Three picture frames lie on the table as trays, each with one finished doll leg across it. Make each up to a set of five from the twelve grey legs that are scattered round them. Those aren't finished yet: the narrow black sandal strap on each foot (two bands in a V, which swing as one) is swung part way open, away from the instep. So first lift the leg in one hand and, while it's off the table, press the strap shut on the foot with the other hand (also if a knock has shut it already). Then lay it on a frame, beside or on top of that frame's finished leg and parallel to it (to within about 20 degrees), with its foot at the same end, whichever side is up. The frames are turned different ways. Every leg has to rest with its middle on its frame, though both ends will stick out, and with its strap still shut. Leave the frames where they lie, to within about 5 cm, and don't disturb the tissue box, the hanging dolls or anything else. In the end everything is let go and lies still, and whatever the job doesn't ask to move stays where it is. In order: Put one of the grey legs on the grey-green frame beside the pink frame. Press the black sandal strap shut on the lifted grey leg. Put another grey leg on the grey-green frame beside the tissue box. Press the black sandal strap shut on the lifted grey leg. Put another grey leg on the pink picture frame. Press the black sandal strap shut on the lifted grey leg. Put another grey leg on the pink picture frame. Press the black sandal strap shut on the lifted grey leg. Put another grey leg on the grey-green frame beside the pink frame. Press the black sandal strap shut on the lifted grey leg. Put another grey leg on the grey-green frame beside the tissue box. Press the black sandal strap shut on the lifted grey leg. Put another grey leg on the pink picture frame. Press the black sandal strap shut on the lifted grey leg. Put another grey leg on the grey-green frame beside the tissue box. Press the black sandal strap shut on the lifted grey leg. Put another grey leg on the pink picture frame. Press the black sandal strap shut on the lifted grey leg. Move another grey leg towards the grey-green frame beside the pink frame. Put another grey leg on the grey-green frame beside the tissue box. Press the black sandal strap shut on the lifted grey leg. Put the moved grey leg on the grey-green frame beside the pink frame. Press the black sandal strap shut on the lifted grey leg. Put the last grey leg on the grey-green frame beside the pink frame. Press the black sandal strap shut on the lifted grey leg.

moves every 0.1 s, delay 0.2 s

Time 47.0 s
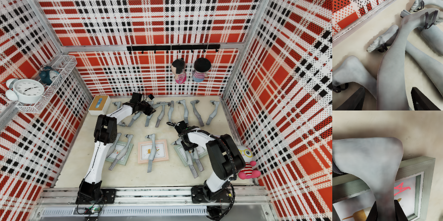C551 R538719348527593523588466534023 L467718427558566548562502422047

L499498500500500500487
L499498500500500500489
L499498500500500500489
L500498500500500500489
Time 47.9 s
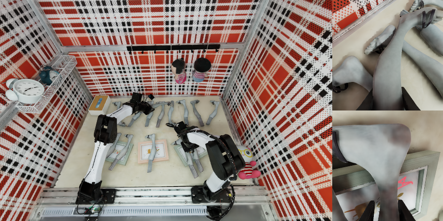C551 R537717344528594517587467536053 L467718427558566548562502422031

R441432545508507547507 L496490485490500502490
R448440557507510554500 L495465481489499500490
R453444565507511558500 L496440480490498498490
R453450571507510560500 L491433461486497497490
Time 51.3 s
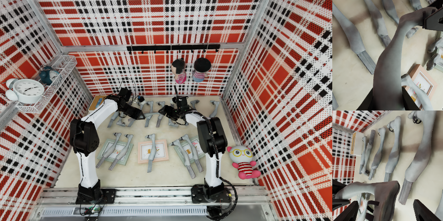C551 R491694399427554542564575516080 L456691385556582512568463436030

R506501503500502499460
R506502502500502499460
R506502502500502499478
R505502502500502499486
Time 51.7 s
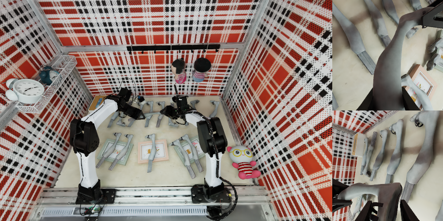C551 R491694399426553542564575517034 L456691386556582512568463436030

R505501501500502499492
R504502501500502499493
R503501500500502499493
R504502500500502499528
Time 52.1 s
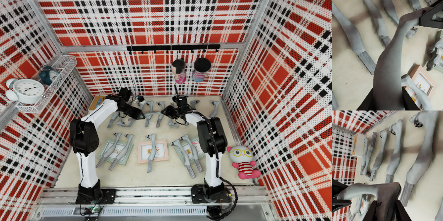C551 R491694399426553542564575516027 L456691386556582513568463436030

R503501500500502499528
R502501500500501499518
hold
R501498499
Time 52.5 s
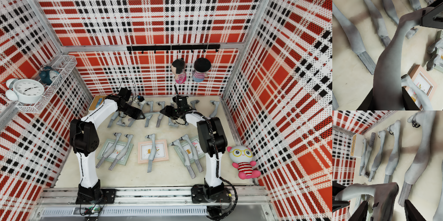C551 R491695399428554543565574515054 L456691386556582513568463436030

R501498499
R500498499
R500497499
R500497500
R500497500
R500497500
R500497500
R500497499
R500497499
R500497499
R499498499
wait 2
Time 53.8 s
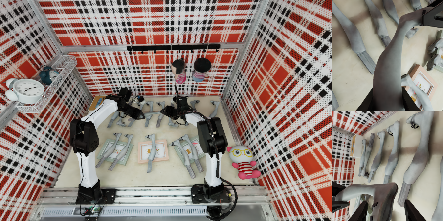C551 R492694399428554544565574515054 L456691386556582513568463436030

hold
R508499490499498499500
R516497481497496498500
R538489480501497493500
R555482483506498489500
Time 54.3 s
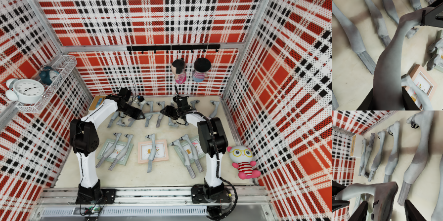C551 R494694398428555543566574515054 L456691386556582513568463436030

R570489502512501480500 L491502489493486510490
R576501519516503473500 L483504478487472519490
R575519534517504467500 L484493456484460527490
R573526545517504463500 L492478439484455531490
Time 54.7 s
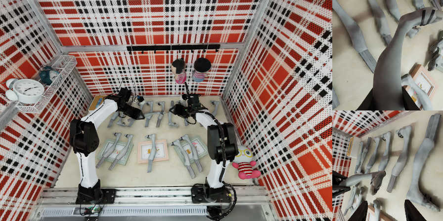C551 R514686397437558552575562521054 L454693384549586513575466444030

R569530551518504463500 L503468442493451530490
R568535552517505463500 L508467453500448530490
R563538548515506467500 L506477462511448525490
R558534549515506470500 L502487464520451522490
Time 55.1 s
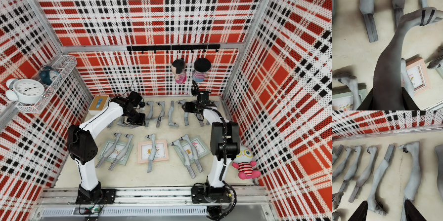C551 R536692409461565565592530525054 L462684364518597515596486477030

R546534547513505476500 L485505463524454519490
R537536543511504481500 L472510465527456516490
R523540535507503487500 L475516473531461512490
R513543529504502492500 L485519481533466509490
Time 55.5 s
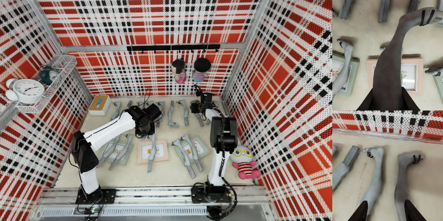C551 R551703420480566573597504523054 L467686347489594531599508511030

R506539524503501495500 L494530487530476507490
R502535521502501497500 L498539489525483506490
R500527517502501498500 L493543498518488506490
R500522515 L491543505513491505490
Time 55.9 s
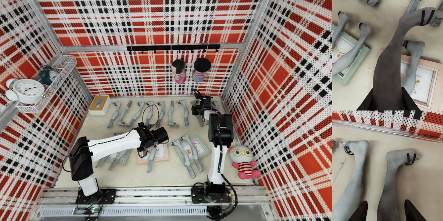C551 R553716425484566573597498522054 L467697336473584547593511534030

R501516512 L490534508510493505490
R501512511 L491528508508496504490
R501510509 L492521507507497505490
R501510508 L490517506506498506490
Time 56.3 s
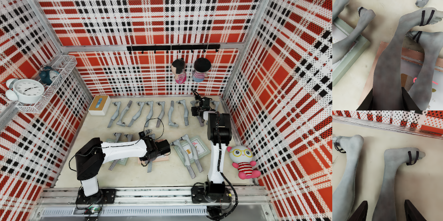C551 R554719426485566574597498522054 L465710335468581549591511540030

R501512507 L490510506506498506490
R501512507 L490506504504499506490
R501512505 L490505503503499506490
R500508503 L490504503503499506490
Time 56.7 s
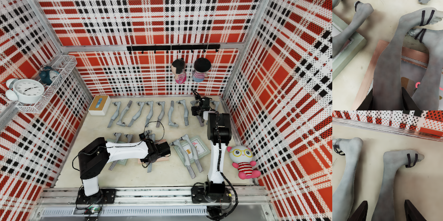C551 R554719428486565575598497522054 L465713336468580551590510541030

R499502502 L490504502503499507490
R499498502 L490504502503499507490
R498497501 L490503502502499506490
L492500502502499505490
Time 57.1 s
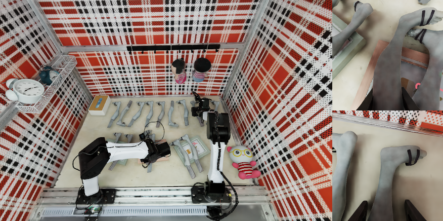C551 R555721428487565575598496521054 L465714337467579552590511542030

R498500499 L494499500501500503490
L496499500
L497499500
L499498500
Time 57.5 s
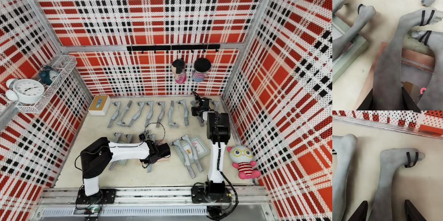C551 R555721429487565575598496521054 L463715337464577553590513542030

hold
hold
hold
hold
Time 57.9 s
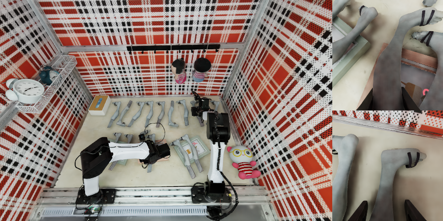C551 R554721429486565575598496521054 L463715337463577553590514542030

R500500499499500500460 L501499500500500500519
R500500499499500500460 L501499500500500500519
R500500499499500500472 L501499500500500499514
R500500499499500500482
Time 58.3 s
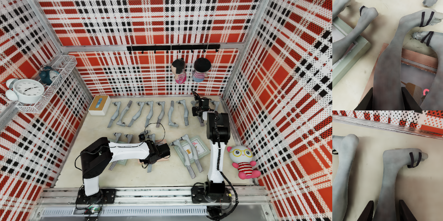C551 R554721429486565575598496521028 L462714337463576553589515542048

R500500499499500500482 L502500500
R500500499499500500482 L502500500
L502500500
L502500500
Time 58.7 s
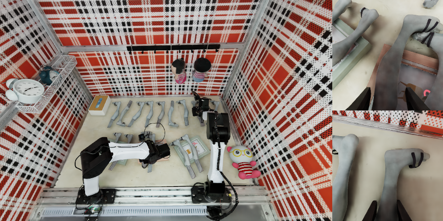C551 R554721429486565575598496521028 L462714337462576553589515542048

R499495493496499500490 L498490492496500502500
R498490487493497499490 L494480484492500506500
R488462490498488495490 L515464483486507498532
R479434493505478492490 L535451485481513488532
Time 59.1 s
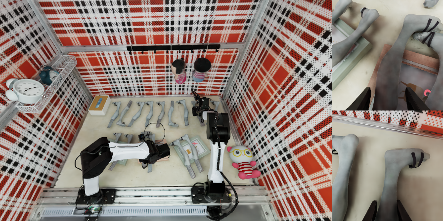C551 R554721428486567573598497521028 L462713336461576552589517542048

R454433486512462488490 L530442502476518474517
R434437479519448485490 L514440517473520466500
R419458464522439484490 L495453526470519465500
R414482450521435483490 L497464529471520464500
